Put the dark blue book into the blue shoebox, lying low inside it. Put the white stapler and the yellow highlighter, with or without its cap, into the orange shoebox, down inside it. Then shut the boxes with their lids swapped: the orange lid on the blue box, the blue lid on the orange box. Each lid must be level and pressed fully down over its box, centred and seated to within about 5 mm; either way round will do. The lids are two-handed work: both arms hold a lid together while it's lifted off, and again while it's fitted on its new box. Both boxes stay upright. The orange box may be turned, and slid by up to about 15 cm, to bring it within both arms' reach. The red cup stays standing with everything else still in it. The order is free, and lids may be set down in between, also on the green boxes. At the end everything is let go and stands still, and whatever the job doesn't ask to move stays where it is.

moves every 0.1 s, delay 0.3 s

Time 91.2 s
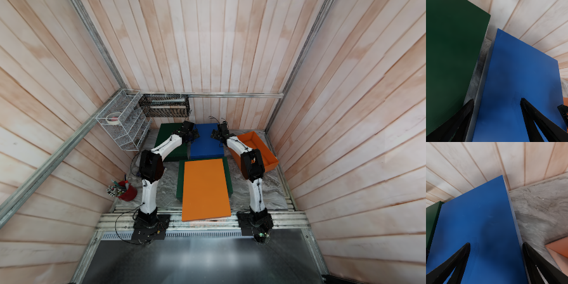C551 R511685421478564574592540493086 L463684417512572568590463524073

R501509499 L503513501
R501506499 L502512501
R501504500 L502510501
R501504499 L502510500
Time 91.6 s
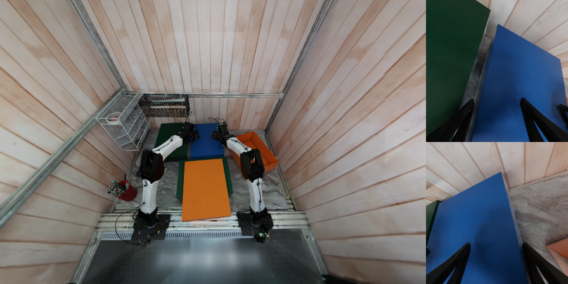C551 R511687421478564574592539493086 L464685417512572568590463524073

R502505499 L502510500
R501505499 L502510500
R501505499 L502509500
R501504499 L501507500
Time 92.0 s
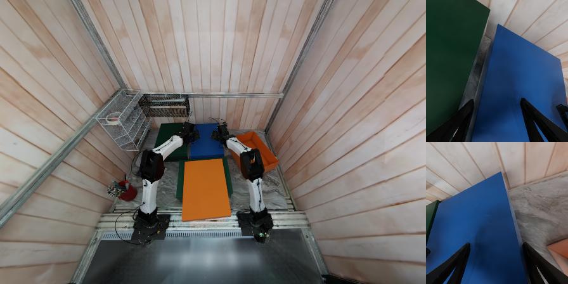C551 R511687421478564574592540493086 L464686417512572568590462524073

R501503499 L500503500
hold
hold
hold
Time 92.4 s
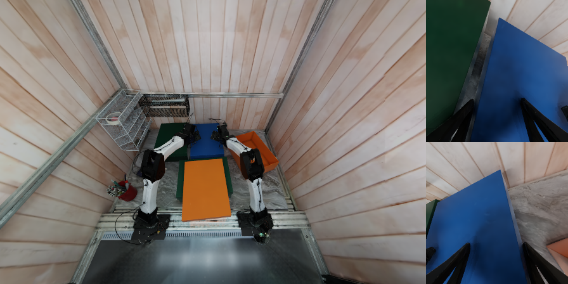C551 R511688420478564573592539493086 L464688417511573567590464524073

hold
R497499500 L502499500
R494499500 L505499500
R487499499500499502500 L510497500501503498500
R480498497501497503500 L514496500502504497500
R473496496501494505500 L519491500503506495500
R467495495501492506500 L524486499504508493500
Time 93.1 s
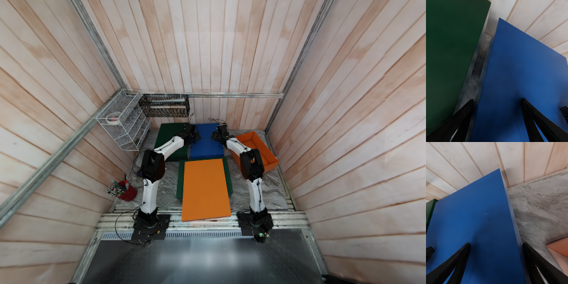C551 R511688421479564574592539492086 L465688417511573568590464524074

R462495492500490507500 L530484498504510492500
R458495490500489508500 L535483497504511490500
R460496490500489507500 L535483497504511490500
R460496490500489507500 L534484497504511490500
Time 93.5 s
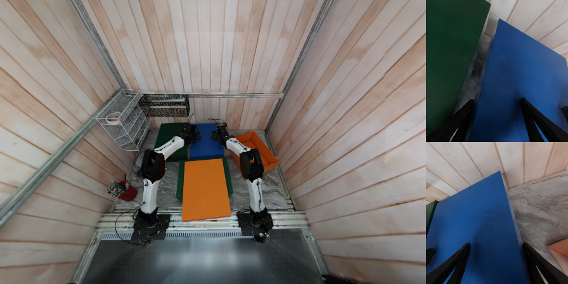C551 R511688421479563575592539492086 L465688418511572569590464524074

R460486490500489508500 L534475497504511490500
R461476489501489508500 L534467496505511490500
R461463489502489508500 L534455496504511490500
R461450488503489508500 L533443495504511490500
R463441488503489508500 L536439496504511491500
R465438487503489509500 L537445495502511491500
